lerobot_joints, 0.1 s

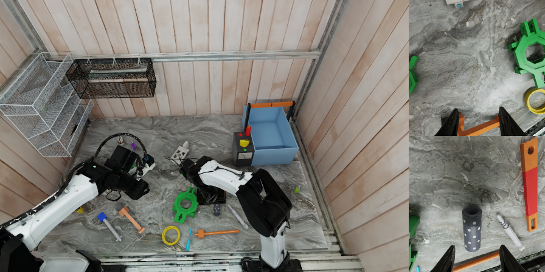R joints 44 107 75 -67 11 47, 236 -125 59, -1 -25 -97, -5 -97 25, 54. L joints -27 78 61 -51 4 10, 267 150 143, 29 -23 -93, -63 -78 0, 46. Camera -115 -96 903, 63 1 -78, -2 -100 -3
{"right_j1.pos": 43.6, "right_j2.pos": 107.0, "right_j3.pos": 74.6, "right_j4.pos": -66.8, "right_j5.pos": 10.7, "right_j6.pos": 47.1, "right_grip.pos": 58, "left_j1.pos": -27.4, "left_j2.pos": 78.4, "left_j3.pos": 61.2, "left_j4.pos": -51.1, "left_j5.pos": 4.1, "left_j6.pos": 10.0, "left_grip.pos": 50}

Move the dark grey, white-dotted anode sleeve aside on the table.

{"right_j1.pos": 43.6, "right_j2.pos": 107.1, "right_j3.pos": 74.2, "right_j4.pos": -67.2, "right_j5.pos": 10.7, "right_j6.pos": 47.1, "right_grip.pos": 56, "left_j1.pos": -27.7, "left_j2.pos": 77.0, "left_j3.pos": 61.0, "left_j4.pos": -48.1, "left_j5.pos": 4.5, "left_j6.pos": 10.3, "left_grip.pos": 50}
